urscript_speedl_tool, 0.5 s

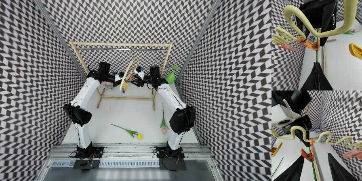R -22 463 496, -90 27 34, 33 -8 94, 61. L -91 485 488, 83 51 21, 1 37 -93, 4. Camera 795, -1 77 63, 100 1 0

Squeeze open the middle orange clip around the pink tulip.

speedl(in_tool([0.000, -0.001, -0.002, -0.02, 0.01, 0.01]), a=5) # right
rq_move(89) # right
speedl(in_tool([-0.001, 0.001, 0.001, 0.00, -0.01, 0.00]), a=5) # left
rq_move(255) # left
